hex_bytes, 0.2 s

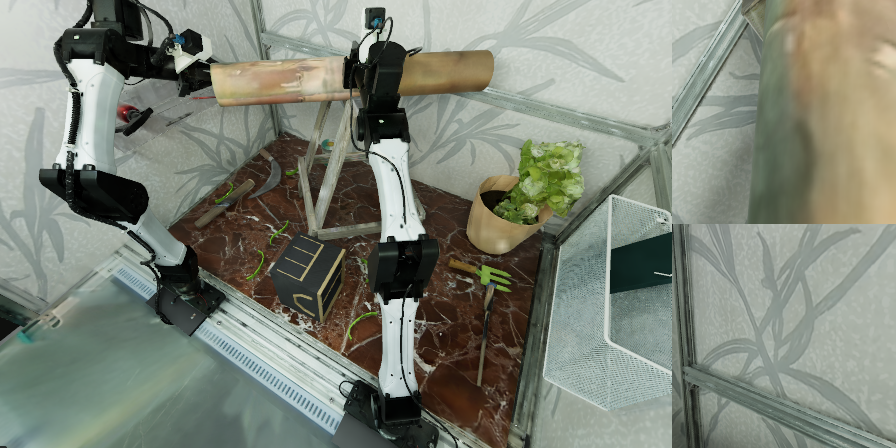R 52 256 692, -16 -22 96, 99 0 17, 20. L -260 304 674, 81 37 46, 13 65 -75, 25. Camera 782, 0 78 62, 100 0 0

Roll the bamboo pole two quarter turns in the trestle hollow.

800800800800800800C917F68007FF800800800BCE
